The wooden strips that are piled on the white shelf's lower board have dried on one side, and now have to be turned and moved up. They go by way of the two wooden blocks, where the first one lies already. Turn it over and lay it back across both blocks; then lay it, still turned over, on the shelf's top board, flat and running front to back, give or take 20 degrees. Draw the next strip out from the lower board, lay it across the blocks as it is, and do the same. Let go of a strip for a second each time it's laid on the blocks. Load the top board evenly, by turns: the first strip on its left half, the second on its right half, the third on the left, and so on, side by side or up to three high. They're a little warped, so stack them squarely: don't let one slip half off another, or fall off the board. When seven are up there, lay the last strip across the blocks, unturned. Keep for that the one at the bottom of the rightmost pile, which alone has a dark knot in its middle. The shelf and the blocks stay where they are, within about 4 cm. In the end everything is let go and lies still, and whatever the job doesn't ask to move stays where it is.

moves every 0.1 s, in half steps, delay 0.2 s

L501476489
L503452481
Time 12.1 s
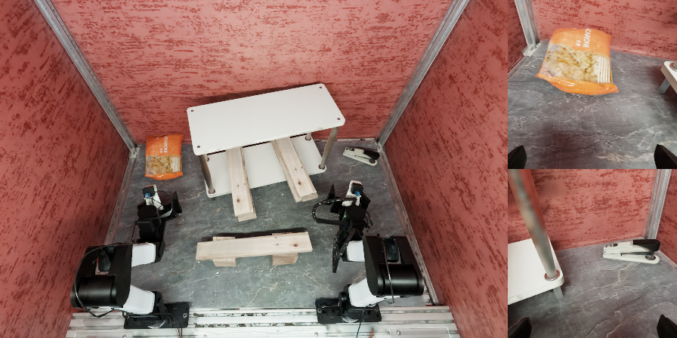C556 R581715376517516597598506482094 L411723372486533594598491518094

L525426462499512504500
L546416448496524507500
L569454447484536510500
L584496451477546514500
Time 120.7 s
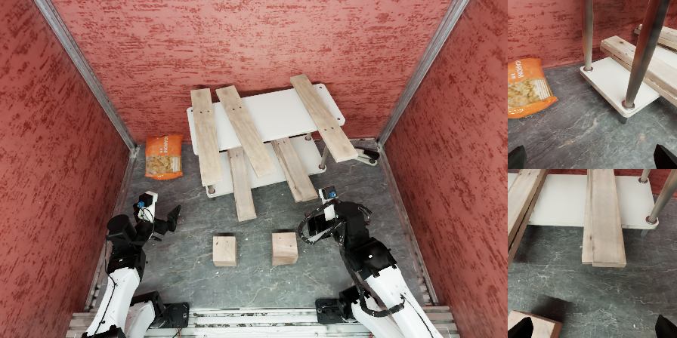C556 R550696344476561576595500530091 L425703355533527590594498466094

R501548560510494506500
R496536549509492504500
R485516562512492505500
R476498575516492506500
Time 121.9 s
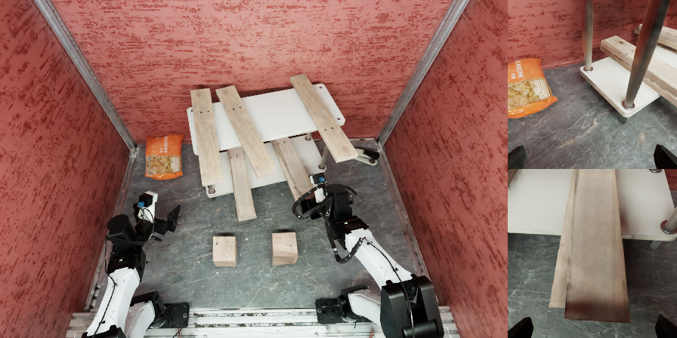C556 R548715369474561575595501532091 L425703355533527590594498466094

R487472538512498505500
R488476534512498505500
R486478535509498504500
R488480532509498504500
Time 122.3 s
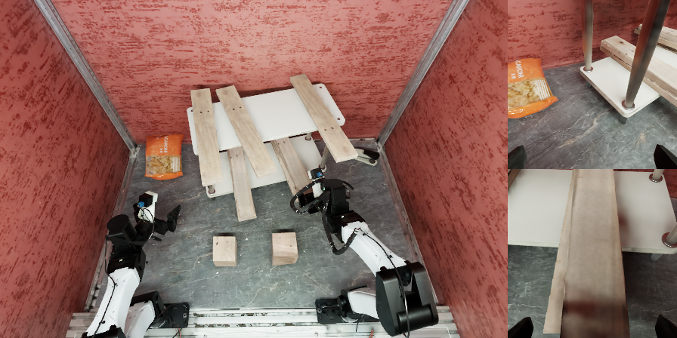C556 R547714373474560576595500532091 L425703355533527590594498466094

R488478532509498504500
R488478532509498504500
R489480528509498504500
R491480521509498504500
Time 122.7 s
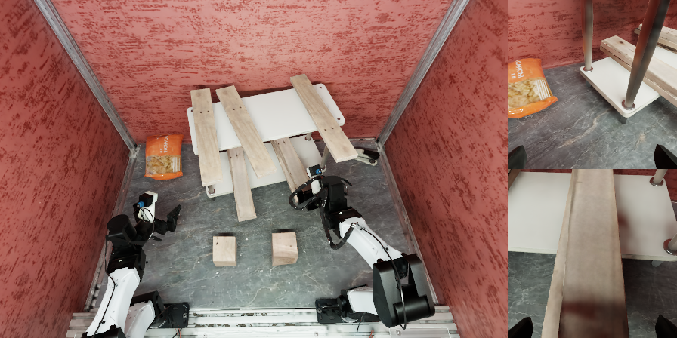C556 R546715377474560576595500532091 L425703355533527590594498466094

R492478517509498504500
R491478515507498504500
R493480514507498504500
R493480514507498504500
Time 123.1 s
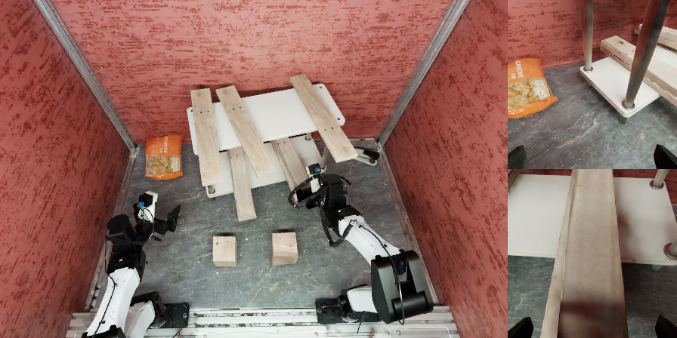C556 R546715378474560576595500532091 L425703355533527590594498466094

R493484512507498502500
R494488508
R497494503
hold
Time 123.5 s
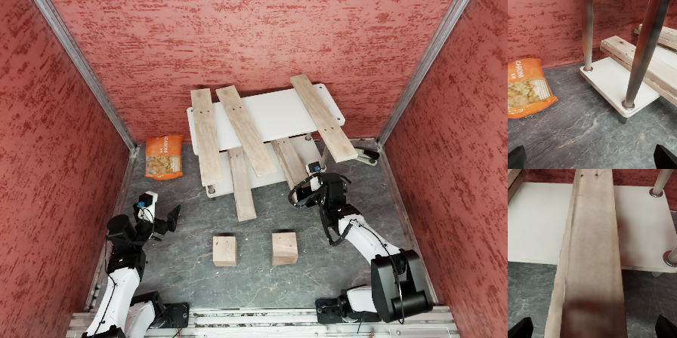C556 R545713379473557578594500533091 L425703355533527590594498466094

hold
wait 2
R494506522
R485510545500502500500
R479520568501504502500
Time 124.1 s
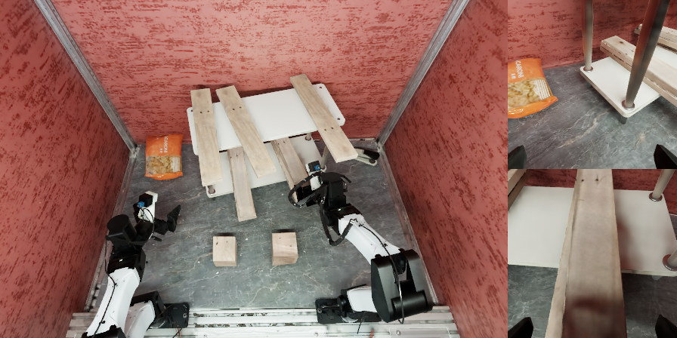C556 R545712380473557578594500533091 L425703355533527590594498466094

R477522576502506501500
R481516561502506501500
R487522543504506501500
R491530529504506501500
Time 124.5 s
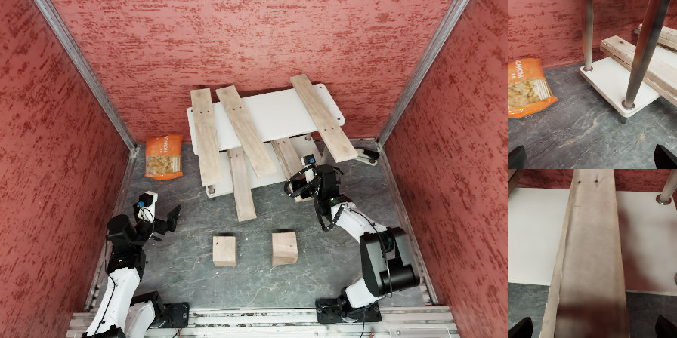C556 R542718391472558577594501533091 L425703355533527590594498466094

R496526518504506501500
R498516509
hold
hold
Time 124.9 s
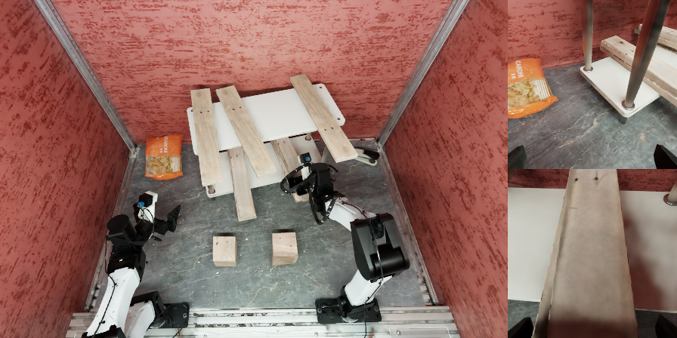C556 R540721395473557578595501532091 L425703355533527590594498466094

R501504498
R501506496
R501508496
R503508495
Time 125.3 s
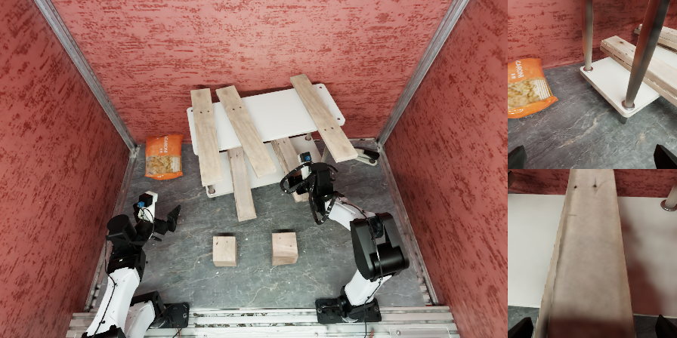C556 R540720395473555579595501532091 L425703355533527590594498466094

R503508495498500499460
R503508495498500499460
R503508495498500499474
R503506497498500499486
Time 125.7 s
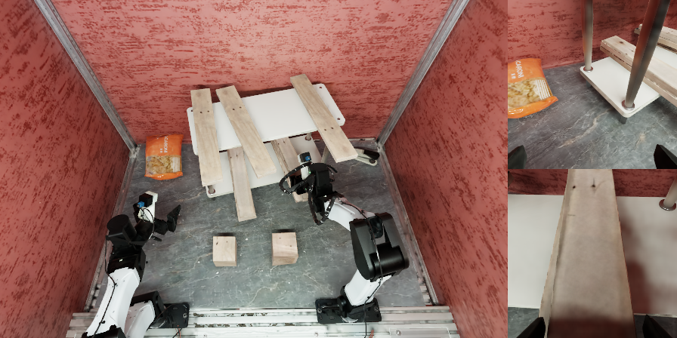C556 R540720395474555579595501531067 L425703355533527590594498466094

R503506495498500499487
R503506497498500499487
R499488498504500501490
R498468501514500505490
R493434506527500509490
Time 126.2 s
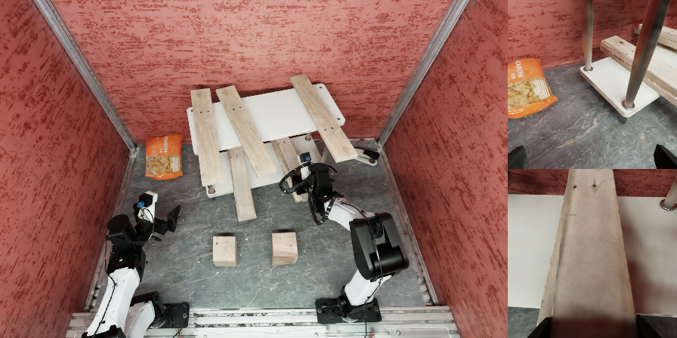C556 R540720395474555579595501531061 L425703355533527590594498466094

R490398511541500514490
R487374514550500516490
R482350517557498518490
R481354524554498517490
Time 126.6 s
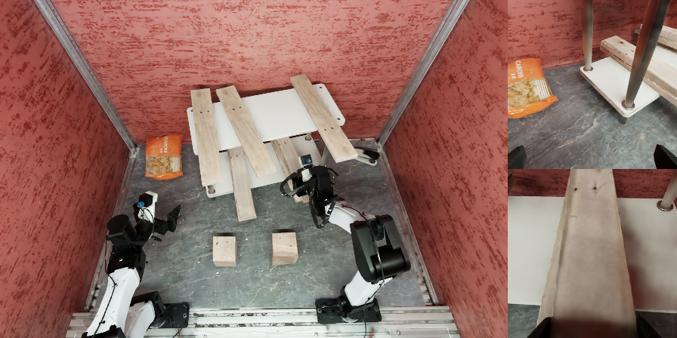C556 R541720393474552582595501530061 L425703355533527590594498466094

R484356510550494516490
R488366493543492515490
R491386467537478513490
R492400455532464512490
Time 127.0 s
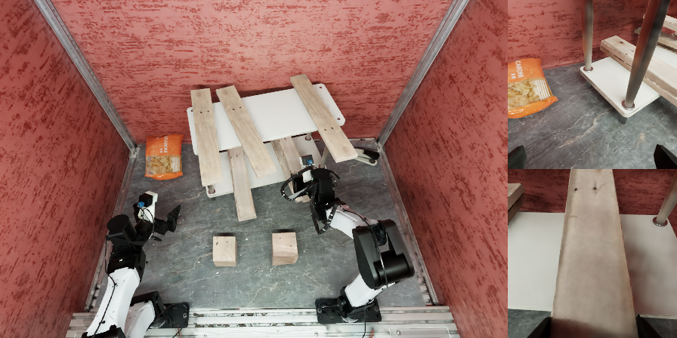C556 R540714391472545585595501531061 L425703355533527590594498466094

R489414443529448509490
R492424438529442507490
R485434427526436505490
R475440420524430504490
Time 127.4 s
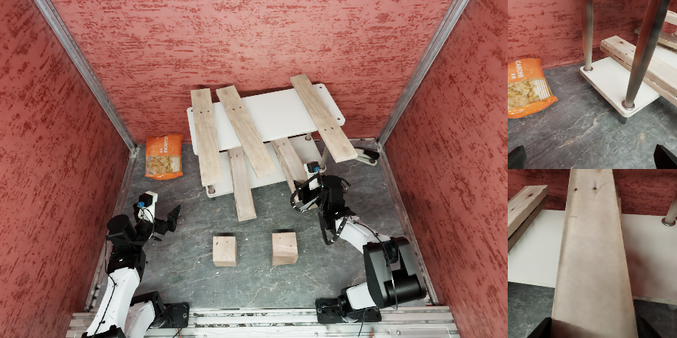C556 R543712381458542581590504544061 L425703355533527590594498466094

R467446414524428504490
R463450408521426503490
R458458404519426503490
R453464399518426504490
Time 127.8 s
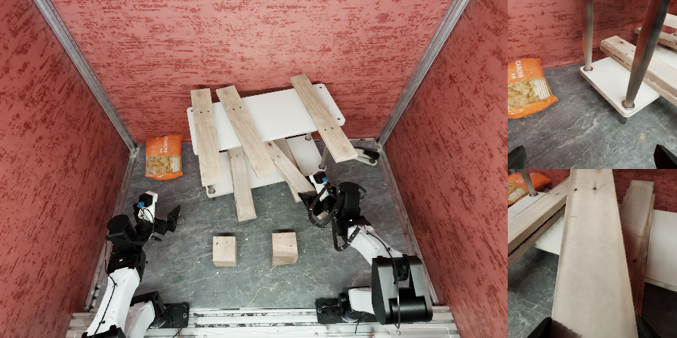C556 R543712369438541567575505566061 L425703355533527590594498466094

R459466422516440504490
R456472419514442505490
R457476414512442507490
R462470427513450509490
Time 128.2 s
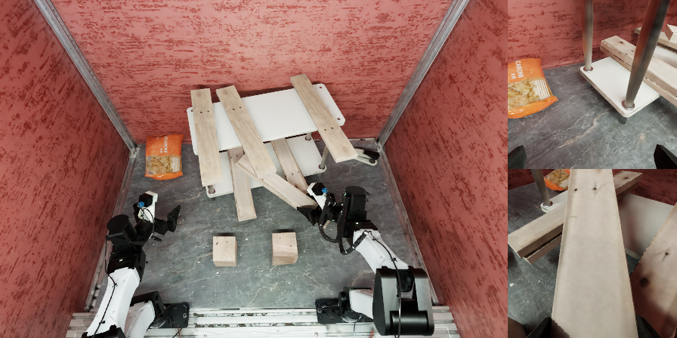C556 R539713358424542550556504583061 L425703355533527590594498466094

R454470421513448509490
R448472414511444510490
R450468422509448512490
R445468415508446514490
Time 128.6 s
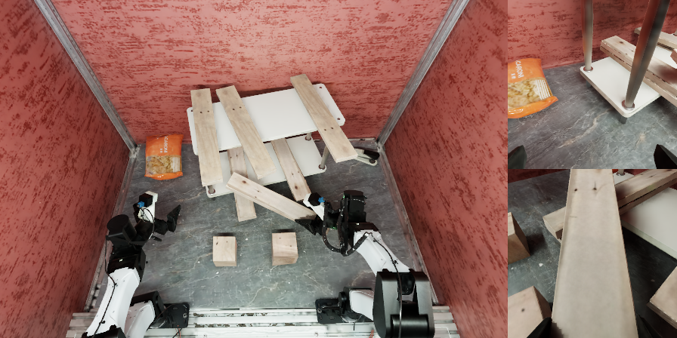C556 R535716348418545535541502591061 L425703355533527590594498466094

R442464414507446517490
R446462421507450517490
R445464417505448517490
R448468421502450516490
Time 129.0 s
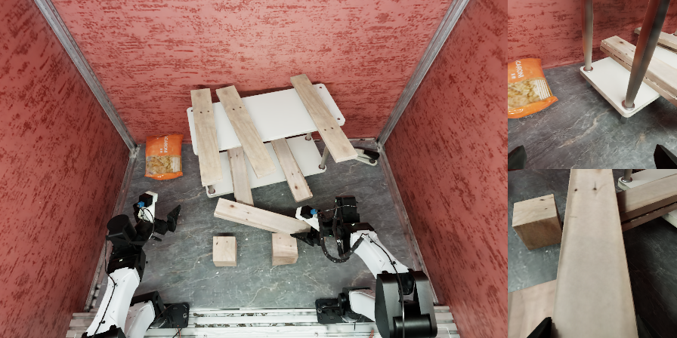C556 R529719337414548517521502598061 L425703355533527590594498466094

R452466428501454518490
R462478452499466513490
R474486474499478511490
R479490485498484507490
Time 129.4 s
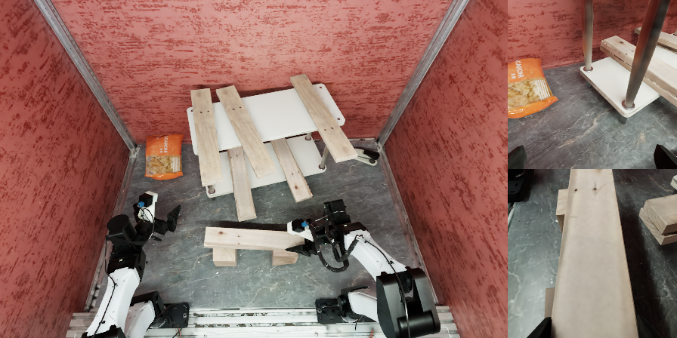C556 R524722327414551501502502600061 L425703355533527590594498466094

R483494492499488504490
R484490496500490506490
R487488497500492506490
R487486499500492508490
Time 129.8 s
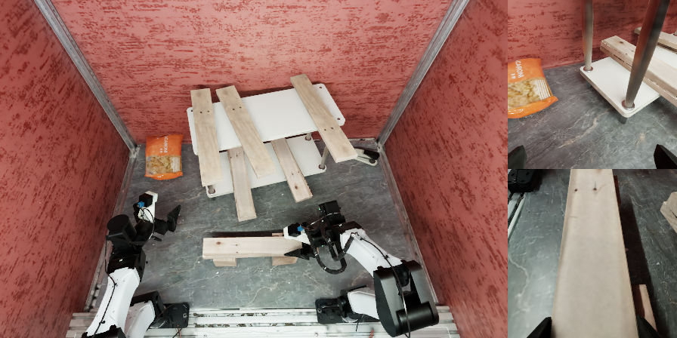C556 R523725325416554497498502600061 L425703355533527590594498466094

R487490499500492506490
R489494497499494504490
R489498497496494501490
R491498496494496502490
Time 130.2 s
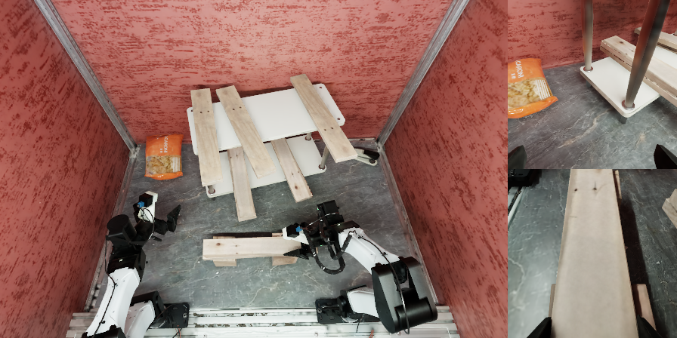C556 R522726326416555497496500600061 L425703355533527590594498466094

R492498494494496502490
R494496493494496502490
R494494491494496502490
R494494491492496502490
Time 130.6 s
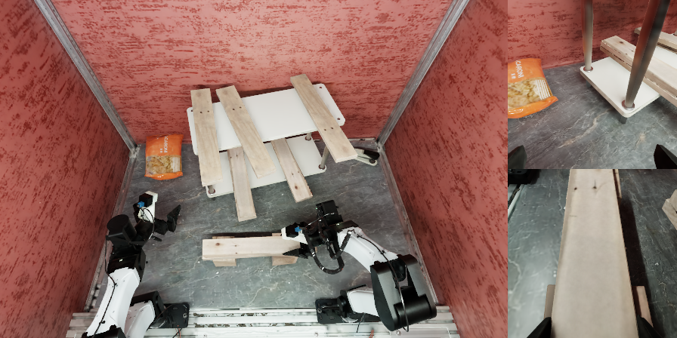C556 R522727327417555497496499600061 L425703355533527590594498466094

R494494491492496502490
R494494491492496502490
R496494491494498502533
R497494490494498502533
R498494494497498503522
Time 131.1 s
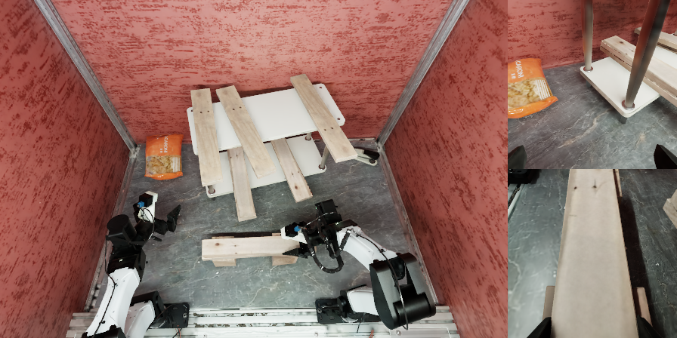C556 R521727327417555496495500600066 L425703355533527590594498466094

R500494500
R501494502
R501496502
R501496502
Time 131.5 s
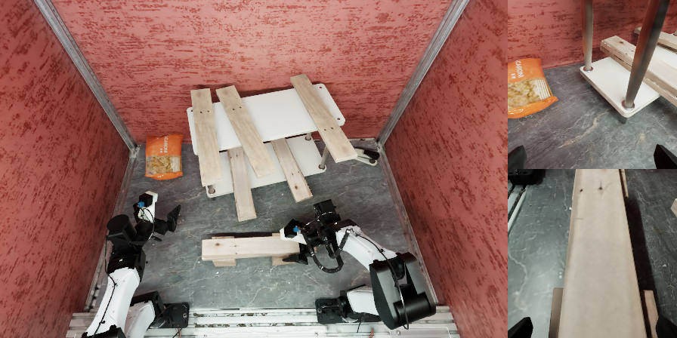C556 R521727325417555494494502600092 L425703355533527590594498466094

hold
hold
hold
hold
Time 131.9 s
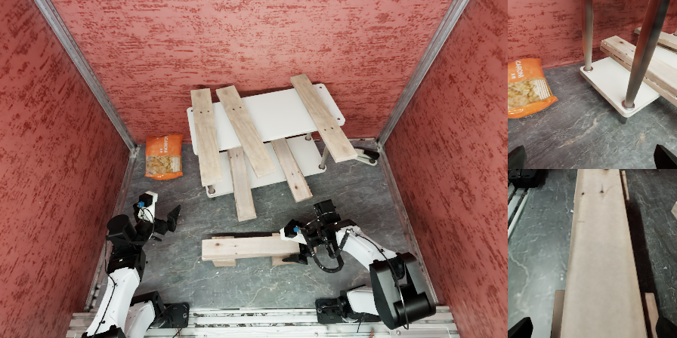C556 R521726325416554493493502600092 L425703355533527590594498466094

R492472502501502496500
R486444502500502492500
R457450503502502475500
R436478500501504458500
R451512496495508458500
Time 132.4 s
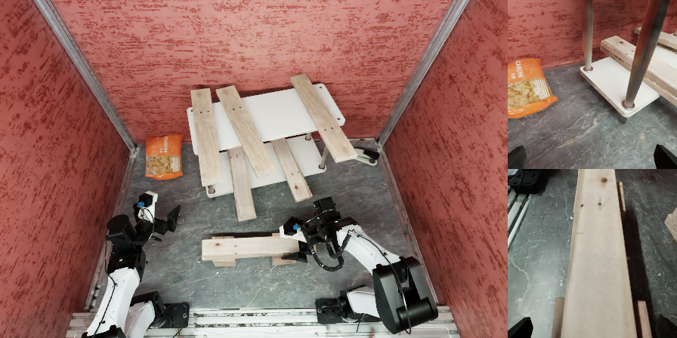C556 R517718326416555494491499600092 L425703355533527590594498466094

R456530507495518452500
R453534519498522447500
R457526518502518454500
R454528521506518453500
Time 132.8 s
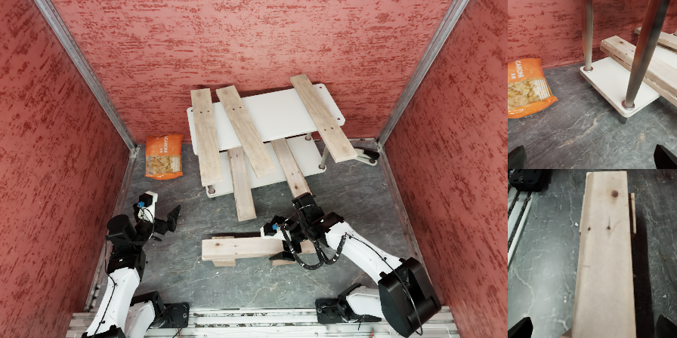C556 R506718323429569490488502599092 L425703355533527590594498466094

R454536521507518448500
R462534520507516457500
R482552517508514467500
R505570519506516478500
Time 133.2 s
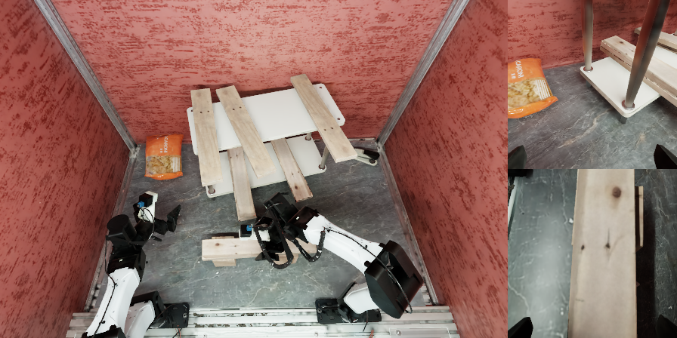C556 R495721323444582490488504599092 L425703355533527590594498466094

R509560518506514484500
R507544517507510488500
R504522515509508494500 L506496500495502497500
R500512515509506496500 L513494501492504492500
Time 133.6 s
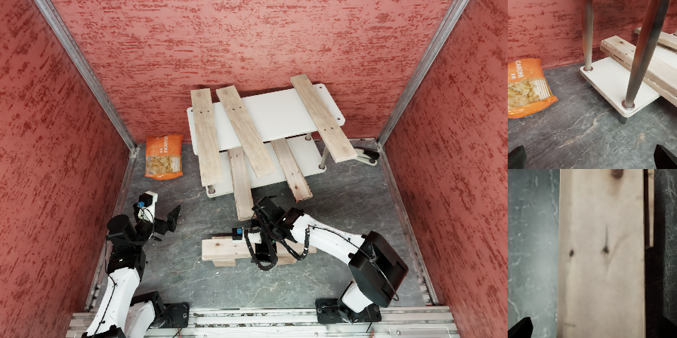C556 R495728324450586492493506600092 L425703355533527590594498466094

R501514512509506496500 L525488500486506485500
R503514512509506494500 L533478501484508477500
R504514507507504494460 L540476502478510473500
R503510505505502495460 L544478501475512469500
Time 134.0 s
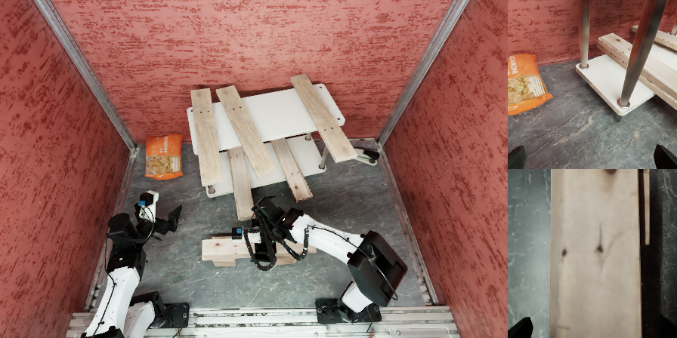C556 R495728325450587495495503600092 L427702355536530588593493464094

R502484501501502498474 L547482498472514466500
R503458503503502497484 L550484495470516465500
R504434507514496505484 L552484492470516465500
R506414513525492510484 L552482492470516465500
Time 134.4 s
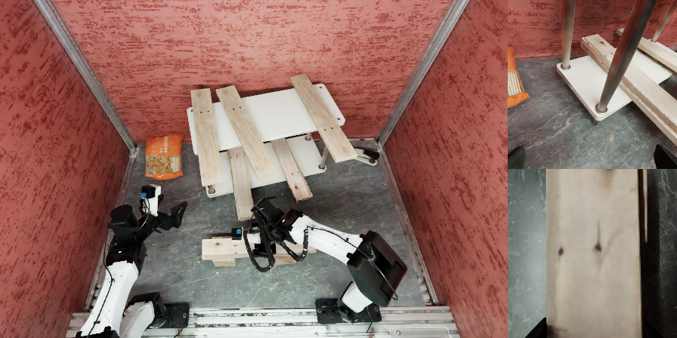C556 R495728325452587496495502600063 L433699356545533583589476461094

R502406516539484521490 L553484490469516463500
R495402522547478529490 L553484488469516463500
R494410522551476530490 L552484486469516463500
R494422524551476530490 L552482484470516465500
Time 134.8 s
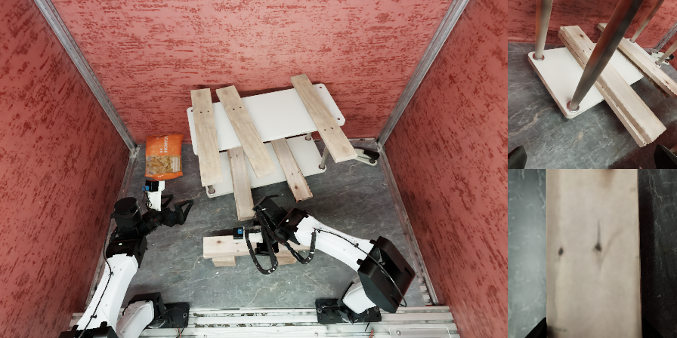C556 R497720326449586504492490599063 L441697355556536575581457460094

R491424527554474531490 L553482482470516465500
R488418532557474535490 L553482482472516464500
R487412537560474538490 L553484480472516464500
R483408538562474539490 L553484480472516464500
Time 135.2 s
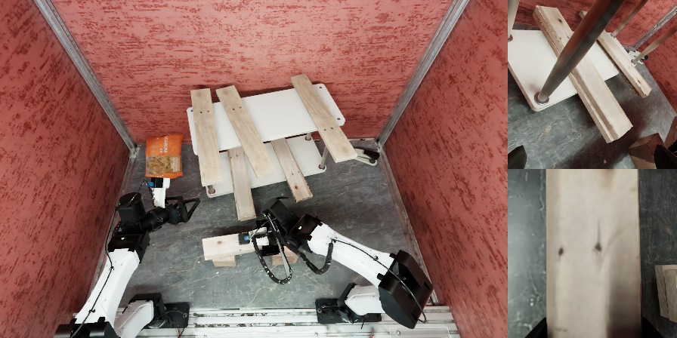C556 R499716327442580514482471594063 L448696354566536566570439463094

R480408534562474539490 L553480480472518464500
R478406533563472541490 L551478480474518463500
R477406529565470541490 L551476480476516463500
R479404528565468543490 L552474478478516464500
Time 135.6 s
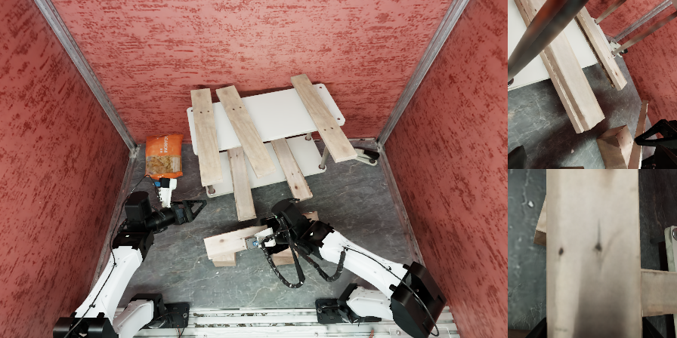C556 R500713331433570524477450583063 L455696350576534556557423470094

R476402527568468544490 L553480474478516462500
R476400527568468546490 L551492472474518463500
R476398525570468546490 L550502468472518464500
R478392525572466547490 L550500468472518464500
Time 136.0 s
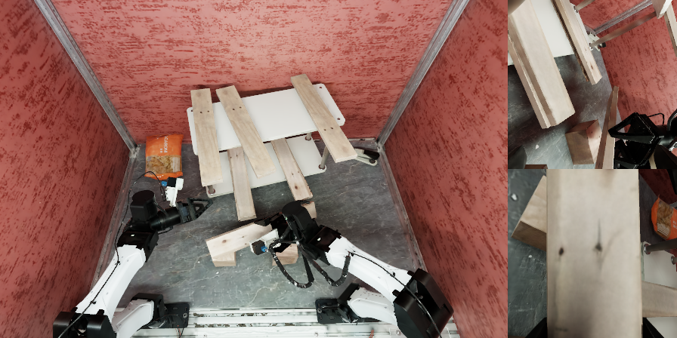C556 R501711334423557529475432569063 L463694347584526548541412476094

R479390522574466547490 L549496466474516465500
R481392522576466546490 L547494467474516465500
R480398518574466545490 L545492467477514467500
R483404513568470540490 L540492471479514468500
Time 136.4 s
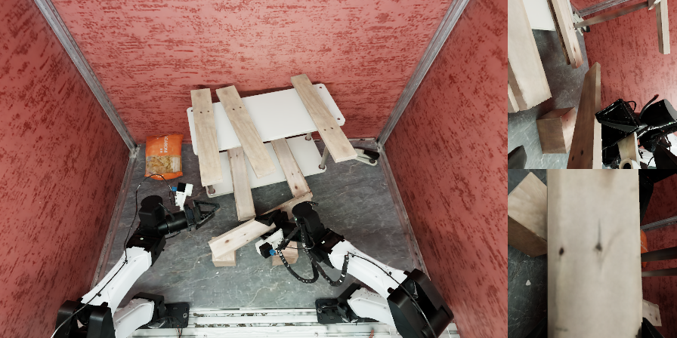C556 R501708337414540531479416550063 L470695343590518539525404487094

R484406508566472536490 L533490475485512473500
R487404506561474536490 L526488481488510476500
R489410505558478532490 L520486482493508481500
R493416504553480529490 L518490483493508483500
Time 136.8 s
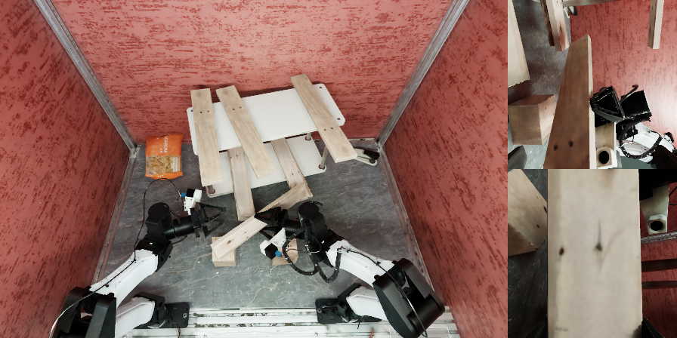C556 R500706339407525528484407533063 L476696339594510533512401497094

R494420502551482528490 L516494483494508485500
R496424501545484523490 L511496487495506489500
R498428501543486524490 L511496487495506489500
R500430500545486521490 L513496486495506489500
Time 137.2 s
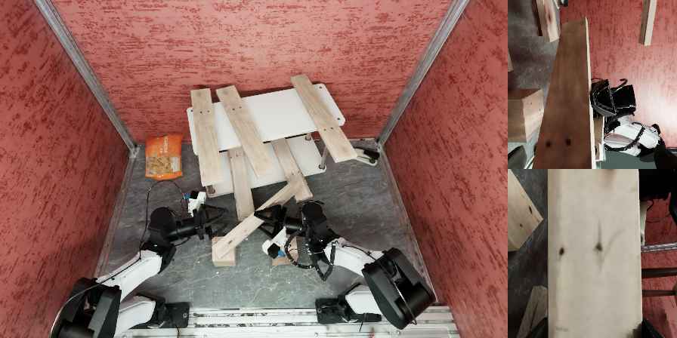C556 R499704340405516525490403522063 L478696338595505530505400500094

R500436500540488518490 L511500487494504493500
R499438498535490516490 L506502490497502495500
R499438496531492515490 L501498496
R499444498528494513490 L499500496
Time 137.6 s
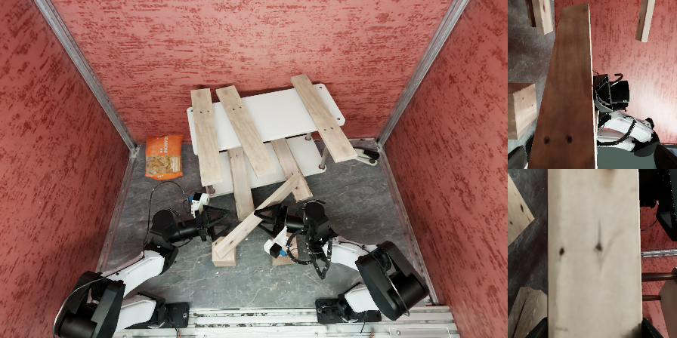C556 R499702341403510523493401515063 L480695336596502528501400503094

R500446500526496514490 L501502496
R500448500524496512490 L499504496
R500454500521496511490 L499504498
R500464500517498508490 L500504500
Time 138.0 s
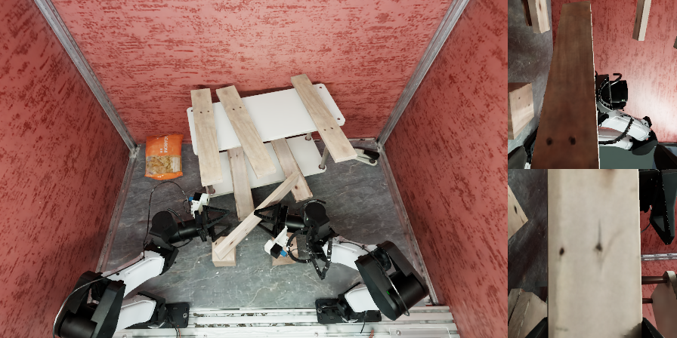C556 R499700340403508522495401511063 L480695336596501528500400502094

R501470502514498507490 L500502500
R499476502509500504490
R499482504505500503490
R499488504
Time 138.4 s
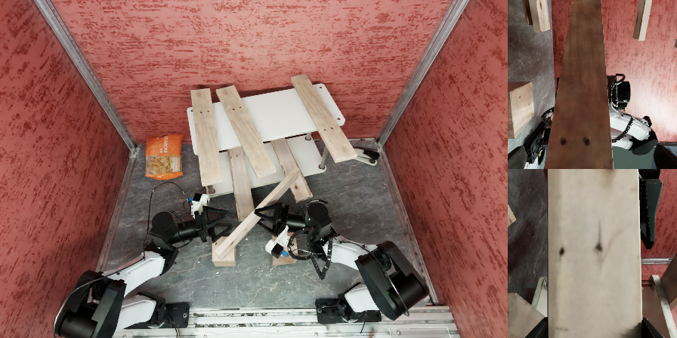C556 R499697340402503520498400504063 L480695336596501527500400502094

R499492502
R501496502
hold
hold
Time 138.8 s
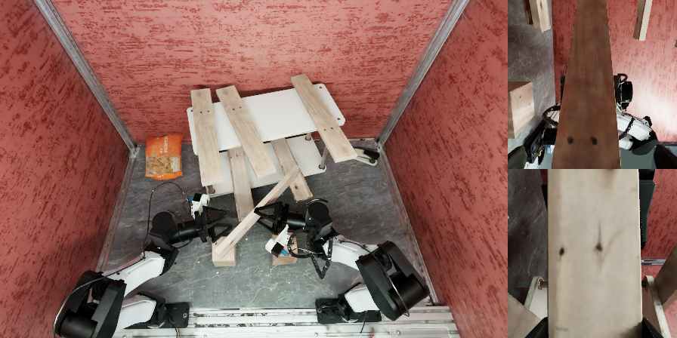C556 R499695340402502520499400502063 L480695336596501527500400502094

hold
R501504502
R501504502
R500504500
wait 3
L516502481502500499500
L532502463504498499500
L546498457506498498500
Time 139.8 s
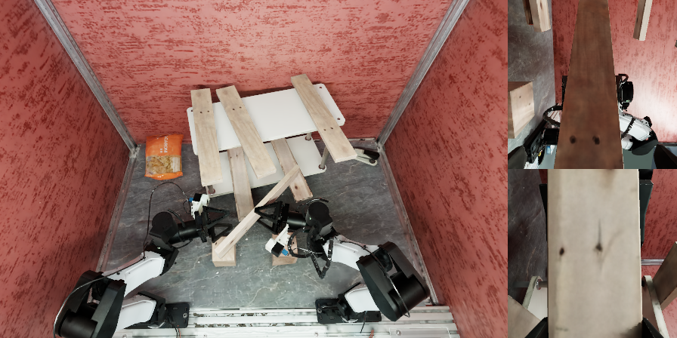C556 R499695340402502520499400502063 L480695336596501527500400503094

L548488471509494496500
L530486494507490496500
L510490508505488497500
L498492515504490499500
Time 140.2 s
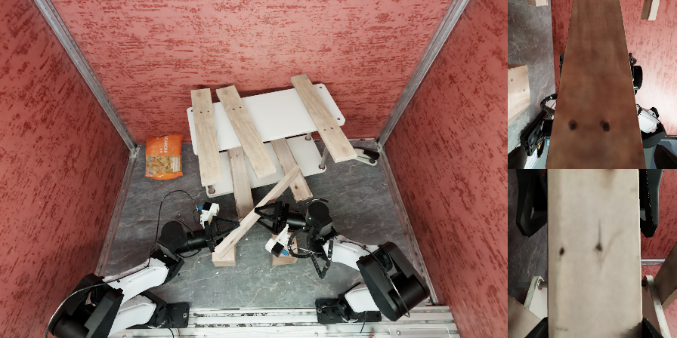C556 R499695340402502520499400503063 L490696326597501523500400502094

L495492512504492499500
L496492507504496499500
L498492507
L497492505
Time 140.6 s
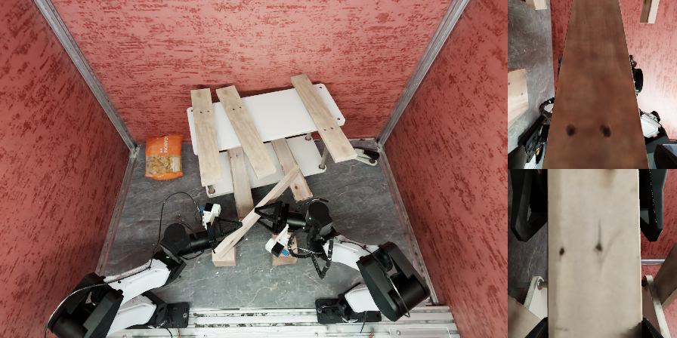C556 R499695340402502520499400503063 L489697328596501527500400502094

L499492502
L499492502504500499460
L499492502504500499460
L499494502504500499473
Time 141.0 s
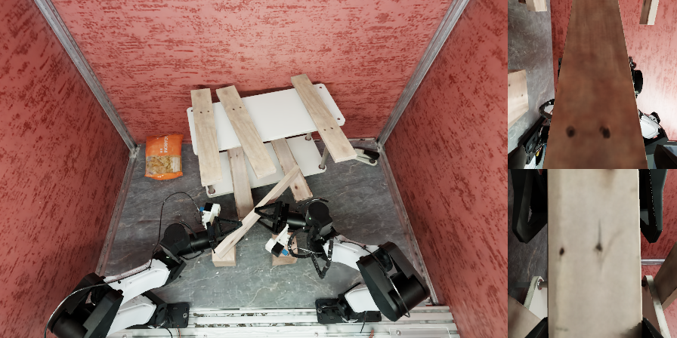C556 R499695340402502520499400503063 L489696328596501527500400502075

L499496502502500499483
L499496502502500499483
L499496502502500499483
R500500500500500500530
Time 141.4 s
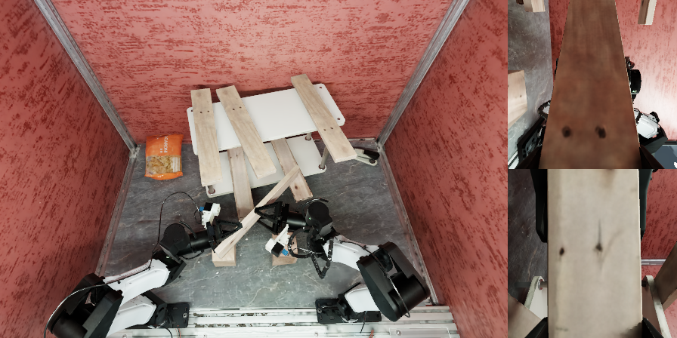C556 R499695340402502520498400503063 L489696328596500527500400501065

R500500500500500500530
R500502500500500500522 L501496502
R501514502 L505488497507502496490
R501514502 L505488497507502496490
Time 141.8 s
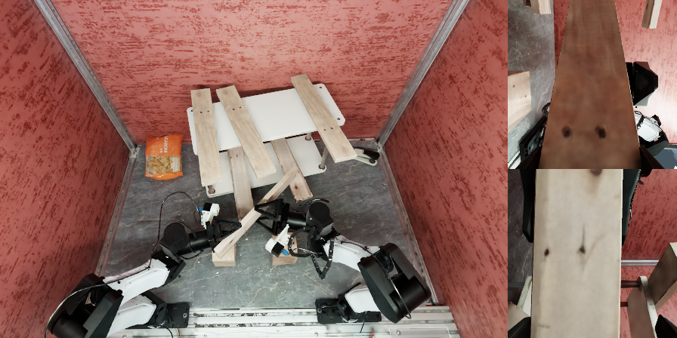C556 R499693340402500520500400500092 L489697329596502528501400503065

R501514502 L505488497505502497490
R520514497 L503488497505502497490
R539514492 L503488497505500497490
R563512481493500498500 L502488499505500497490
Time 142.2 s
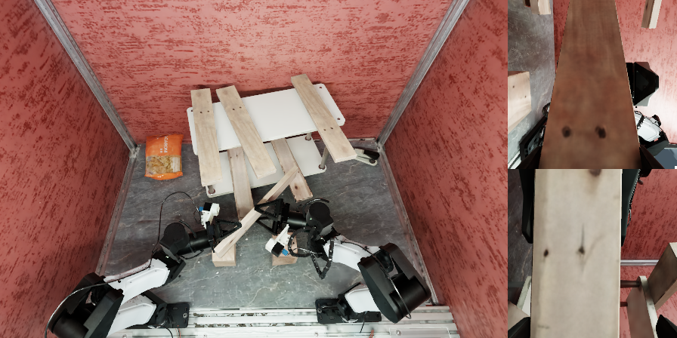C556 R499693341402500520500400500092 L489697329596502528501400503065

R578512465493498498500 L502488499
R568514461491496496500 L500492500
R553508459476498494500 L498500499509502502490
R541500458461502494500 L495504497516504506490
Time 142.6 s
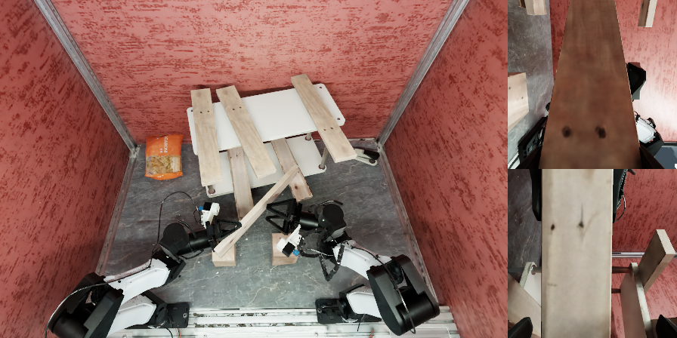C556 R511690340403498525502400497092 L489696329596500528500400501065

R529494461448508493500 L491512496530510511490
R518500468438512492500 L490518492539514515490
R511506480429516490500 L485524491546518519490
R510506489427520488500 L486522485551520520490
